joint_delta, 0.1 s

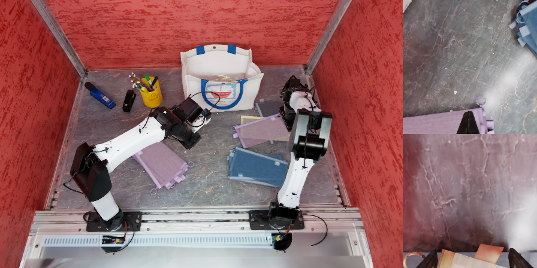R joints -11 122 89 -50 13 66, 411 -428 18, 6 -27 -96, -98 -21 0, 70. L joints -47 100 87 -56 1 3, 276 8 147, 22 -26 -94, -76 -65 0, 0. Camera -142 -30 982, 47 0 -88, -1 -100 -1

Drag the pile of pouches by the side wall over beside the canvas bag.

R513475465489513567499
